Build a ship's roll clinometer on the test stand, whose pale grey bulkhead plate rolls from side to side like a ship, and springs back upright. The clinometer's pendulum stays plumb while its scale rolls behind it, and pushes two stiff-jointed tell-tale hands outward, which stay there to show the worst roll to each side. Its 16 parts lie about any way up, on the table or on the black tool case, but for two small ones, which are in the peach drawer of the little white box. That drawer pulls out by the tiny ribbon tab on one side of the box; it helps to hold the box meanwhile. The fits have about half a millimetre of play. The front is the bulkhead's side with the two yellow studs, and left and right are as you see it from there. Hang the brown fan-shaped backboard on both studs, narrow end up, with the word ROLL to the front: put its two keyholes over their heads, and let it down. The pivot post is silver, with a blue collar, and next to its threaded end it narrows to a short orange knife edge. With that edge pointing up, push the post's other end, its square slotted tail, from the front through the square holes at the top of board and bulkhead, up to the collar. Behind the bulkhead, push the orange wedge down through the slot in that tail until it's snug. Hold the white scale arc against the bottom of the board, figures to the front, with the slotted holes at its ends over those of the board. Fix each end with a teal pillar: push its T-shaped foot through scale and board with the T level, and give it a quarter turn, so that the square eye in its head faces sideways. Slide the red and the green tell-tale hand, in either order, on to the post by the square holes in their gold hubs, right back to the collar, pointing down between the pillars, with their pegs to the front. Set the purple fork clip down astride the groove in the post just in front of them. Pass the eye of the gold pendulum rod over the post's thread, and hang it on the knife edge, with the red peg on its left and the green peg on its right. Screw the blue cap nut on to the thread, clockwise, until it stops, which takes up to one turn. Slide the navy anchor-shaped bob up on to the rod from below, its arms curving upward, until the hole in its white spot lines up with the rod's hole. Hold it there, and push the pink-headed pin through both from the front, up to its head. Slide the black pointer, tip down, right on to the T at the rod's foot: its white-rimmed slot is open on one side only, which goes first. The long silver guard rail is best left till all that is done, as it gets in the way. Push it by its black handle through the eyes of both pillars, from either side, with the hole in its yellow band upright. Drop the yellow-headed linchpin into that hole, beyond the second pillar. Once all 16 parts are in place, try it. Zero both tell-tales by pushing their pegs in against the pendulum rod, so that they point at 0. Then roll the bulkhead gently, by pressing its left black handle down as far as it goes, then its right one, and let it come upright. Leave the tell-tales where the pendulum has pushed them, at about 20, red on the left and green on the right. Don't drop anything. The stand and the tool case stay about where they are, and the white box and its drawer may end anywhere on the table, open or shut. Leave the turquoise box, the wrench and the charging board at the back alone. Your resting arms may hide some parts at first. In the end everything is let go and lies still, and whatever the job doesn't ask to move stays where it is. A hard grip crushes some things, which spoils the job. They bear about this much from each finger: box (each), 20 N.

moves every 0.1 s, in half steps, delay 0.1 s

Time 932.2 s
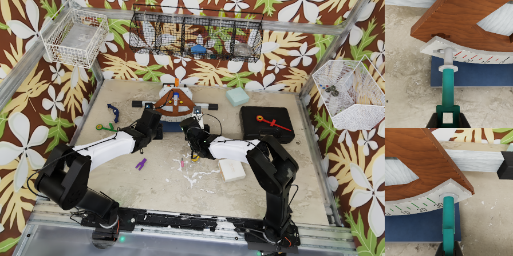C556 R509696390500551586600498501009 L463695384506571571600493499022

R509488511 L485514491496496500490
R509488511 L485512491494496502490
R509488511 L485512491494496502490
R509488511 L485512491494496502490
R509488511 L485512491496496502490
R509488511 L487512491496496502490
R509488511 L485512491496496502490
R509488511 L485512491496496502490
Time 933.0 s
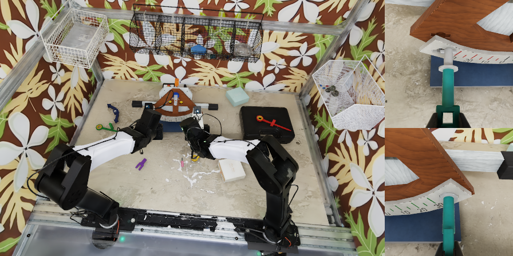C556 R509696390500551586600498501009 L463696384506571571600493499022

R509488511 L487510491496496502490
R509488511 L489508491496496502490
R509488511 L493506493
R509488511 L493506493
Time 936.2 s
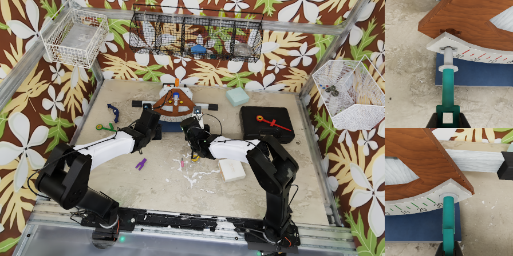C556 R509696390500552585600498501009 L461697384504572570600493502022

R509486511
R509486511
R509488511 L500500502
R509488511 L498500504
R509486511 L498500504
R509488511 L500500504
R509486511 L502500504
R509488511 L500500506
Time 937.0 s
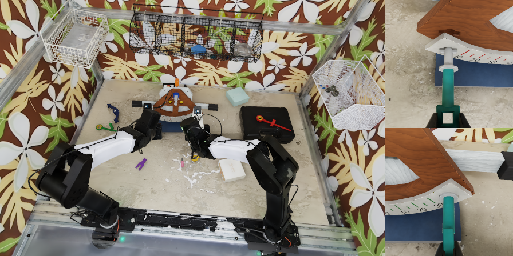C556 R509696390500552585600498501009 L461697384504572569600493502022

R509488511 L500498506
R509486511 L500498506
R509486511 L501496508
R509486511 L501496508
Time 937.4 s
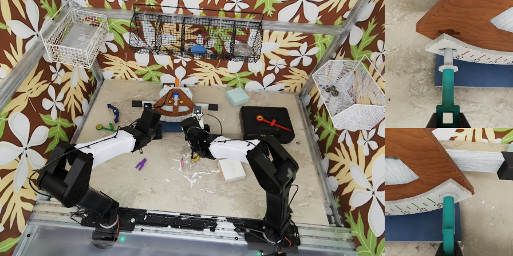C556 R509696390500552585600498501009 L461697385503572569600494502022

R509486511 L503496508
R509488511 L502498506
R509488511 L502498504
R509486511 L502496504
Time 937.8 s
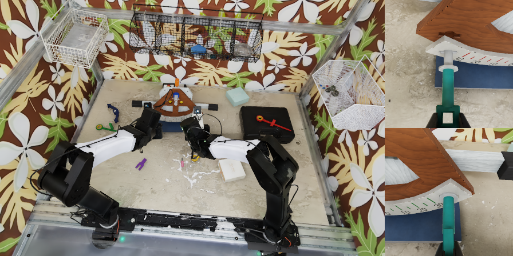C556 R509696390500552585600498501009 L461697385503572569600494502022

R509486511 L502496504
R509488511 L502496504
R509486511 L502496504
R509488511 L502496504
R509488511 L502496504
R509486511 L502496504
R509486511 L502496504
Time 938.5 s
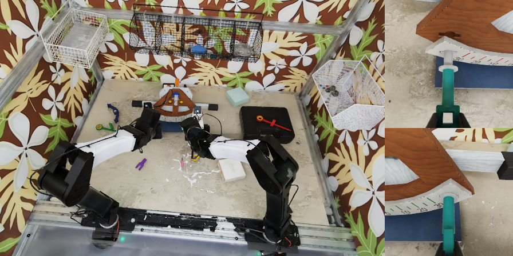C556 R509696390500552585600499501009 L461697385503572569600494501022

R509486511 L502496504
R509486511 L502498504
R509486509 L502496502
R509486507 L502496502
R508486505
R508488503
R506488504
R508488503
R508488503
R506488504
R508488503
R508488503
R506488504
R508488503
R508488503
R508488503
R506488504
R508488503
R508488503
R506488504 L500496502500500502490
R506488504 L500490502500500504490
R508488503 L500488502500500506490
R508488503 L498484504501500508490
R508488503 L496484504501500510490
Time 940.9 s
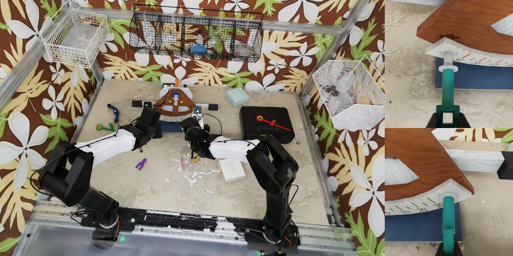C556 R509696390499552585600499501009 L461696385503573569600494502022

R508488503 L498482504501500510490
R508488503 L498482504503500512490
R508488503 L498482504503500512490
R508488503 L498484504505500510490
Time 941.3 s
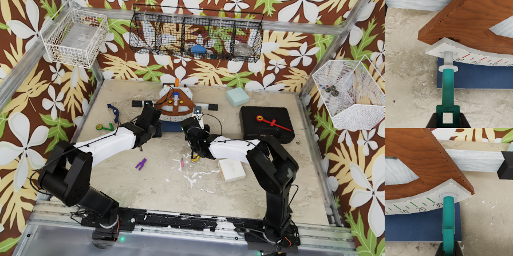C556 R509696390499552585600499501009 L461695385501573568600497501022

R508488503 L498488504505500508490
R508488503 L498490504504498506490
R508488503 L498490504504498506490
R508488503 L498490504504498506490
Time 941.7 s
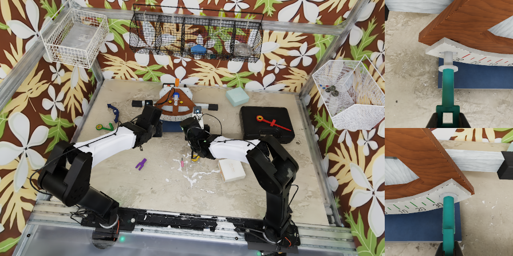C556 R509696390499552585600499501009 L461694385500573568600499501022

R508486503 L498490504
R508488503 L498492504
R508486503 L498492504
R508486503 L498494504
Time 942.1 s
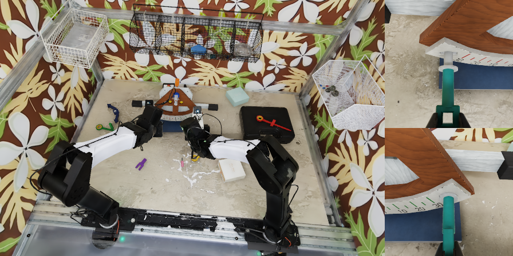C556 R509696390499552585600499501009 L461694385499573569600501501022

R508488503 L498496504
R508488503 L498496504
R506486504 L498496504
R508486503 L500496504
R508488503 L500496504
R508488503 L498496504
R508488503 L500498504
R508486503 L500498504
R508486503 L500498504
R508486503 L500498504
R508486503 L500494504
R508486503 L500492504
R508486503 L500490504500500502490
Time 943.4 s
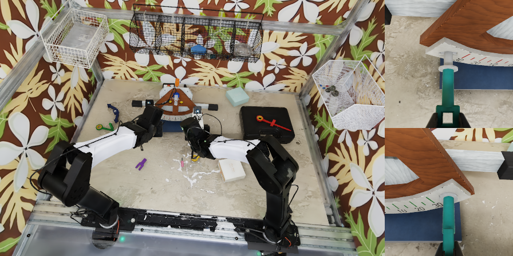C556 R509696390499552585600499501009 L461693385498573569600501501022

R508486503 L500488504
R508486503 L500486504502500504490
R508486503 L500486504
R508486503 L500486504502500504490
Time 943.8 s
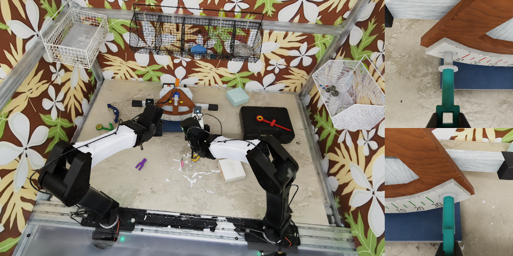C556 R509696390499552585600499501009 L461692385497573568600503501022

R508486503 L500486504
R508486503 L500488504
R508486503 L500492504
R508486503 L500494504
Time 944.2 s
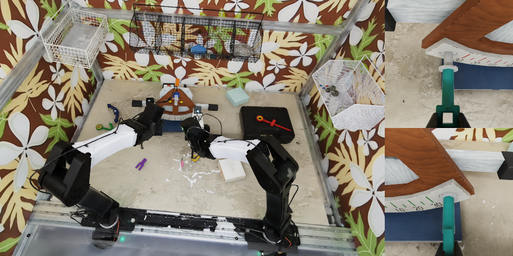C556 R509696390499552585600499502009 L461690386497572569600504501022

R508486503
R508486503
R508486503
R508486503
R508486503
R508486503
R508486503
R508486503
R508486503
R508486503
R508486503 L500500502
R508486503 L500500506
R508486503 L501500508
R508486503 L499500512
R508486503 L501500514
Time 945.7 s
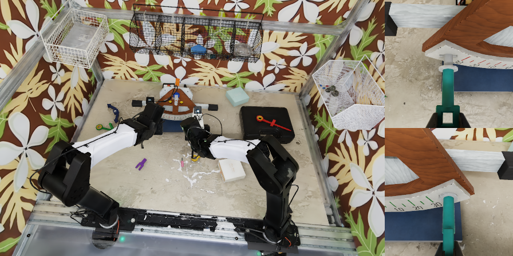C556 R509696390499552585600500502009 L461690386496572569600504501022

R508486503 L503500516
R508486503 L503498514
R508486503 L503498514
R508486503 L503498512
